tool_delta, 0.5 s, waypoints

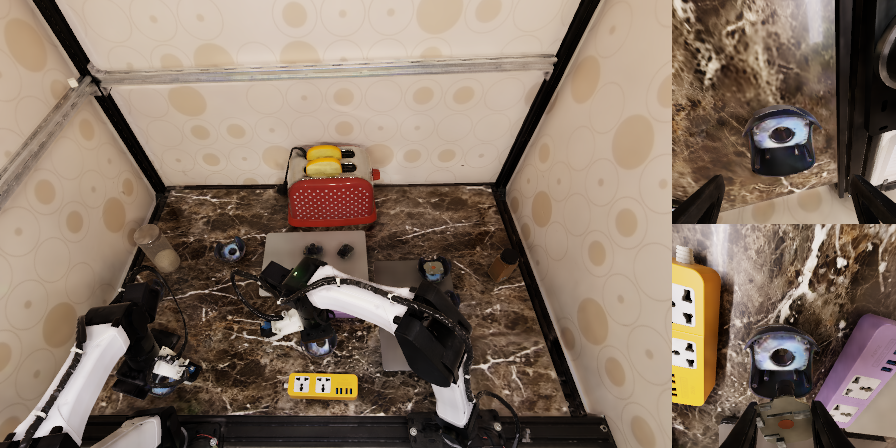R -72 810 311, 1 100 2, -22 -1 98, 38. L -431 817 224, -17 98 -9, -24 -13 -96, 92. Camera 903, -3 79 61, 100 3 0

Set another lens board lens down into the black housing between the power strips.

R510497521501501506489 L500500500500500500501
